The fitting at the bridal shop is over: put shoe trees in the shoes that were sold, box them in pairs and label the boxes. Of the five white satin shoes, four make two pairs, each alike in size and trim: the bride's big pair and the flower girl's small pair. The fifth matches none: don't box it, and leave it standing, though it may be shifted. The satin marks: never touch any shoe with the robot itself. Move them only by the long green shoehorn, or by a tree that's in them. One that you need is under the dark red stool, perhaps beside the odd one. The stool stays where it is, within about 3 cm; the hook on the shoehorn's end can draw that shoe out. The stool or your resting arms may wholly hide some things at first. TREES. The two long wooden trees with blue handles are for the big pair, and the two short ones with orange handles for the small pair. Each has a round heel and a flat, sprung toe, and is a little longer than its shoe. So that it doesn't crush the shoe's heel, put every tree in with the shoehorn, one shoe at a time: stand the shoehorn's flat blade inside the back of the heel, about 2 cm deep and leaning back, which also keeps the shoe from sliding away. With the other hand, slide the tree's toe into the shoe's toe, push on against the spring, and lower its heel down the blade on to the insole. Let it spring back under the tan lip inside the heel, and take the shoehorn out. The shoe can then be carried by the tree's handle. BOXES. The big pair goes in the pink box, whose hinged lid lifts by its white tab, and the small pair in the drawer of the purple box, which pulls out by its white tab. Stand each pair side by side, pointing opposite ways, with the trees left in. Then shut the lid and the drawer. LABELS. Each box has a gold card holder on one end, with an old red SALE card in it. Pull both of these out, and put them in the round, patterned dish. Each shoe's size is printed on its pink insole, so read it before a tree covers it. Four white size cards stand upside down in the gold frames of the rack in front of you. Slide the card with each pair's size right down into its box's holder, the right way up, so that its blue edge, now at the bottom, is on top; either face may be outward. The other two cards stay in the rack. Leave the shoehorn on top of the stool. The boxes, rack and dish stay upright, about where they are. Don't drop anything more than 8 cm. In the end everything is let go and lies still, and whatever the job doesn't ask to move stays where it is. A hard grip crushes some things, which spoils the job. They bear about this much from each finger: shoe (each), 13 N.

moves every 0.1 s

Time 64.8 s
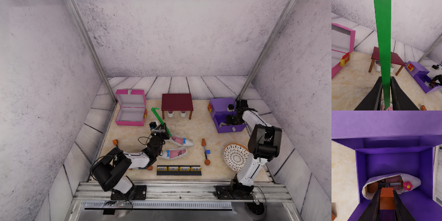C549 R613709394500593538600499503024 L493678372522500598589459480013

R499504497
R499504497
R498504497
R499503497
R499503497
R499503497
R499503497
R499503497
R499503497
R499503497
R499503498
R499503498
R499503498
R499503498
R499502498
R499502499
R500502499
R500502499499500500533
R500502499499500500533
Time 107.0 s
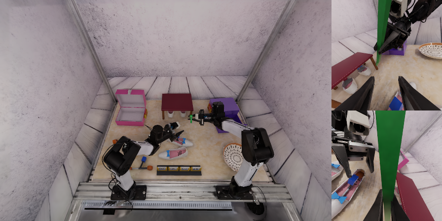C549 R533677383403518517504444583013 L521686370582513555552519417048

L486515493481474504500
L486517491481474505500
L485519490480474505500
L484520489480473505500
L483521488480473505500
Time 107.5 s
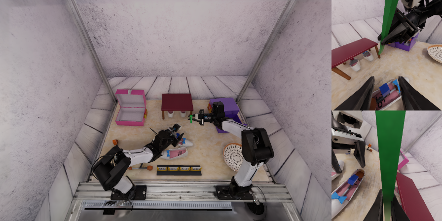C549 R533677383403518517504444583013 L518688362564529571572507431048

L483520488480473506500
L483517488481472506500
L484510489483472505500
L484508488484472504500
L482509487484472504500
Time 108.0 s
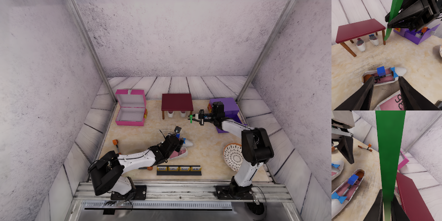C549 R533677383403518517504444583013 L516692355541548577588500453048

L481510486483472504500
L486511492486476504500
L491514498488479504500
L494520506492485505500
L495521508495491504500
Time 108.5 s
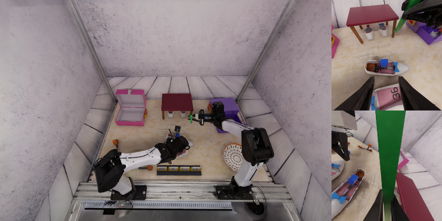C549 R533677383403518517504444583013 L514693352523560577596497473048

L497516509498495503500
L501511510499496501500
L502511512500497501500
L502509511
L502507511
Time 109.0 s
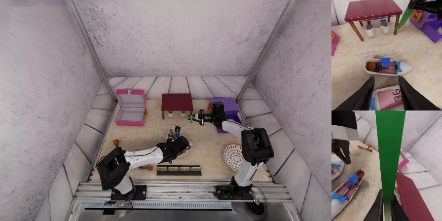C549 R533677383403518517504444583013 L514697353521561577597498475048

L502507510500498500500
L502508509
L501509507
L502507506
L502506505
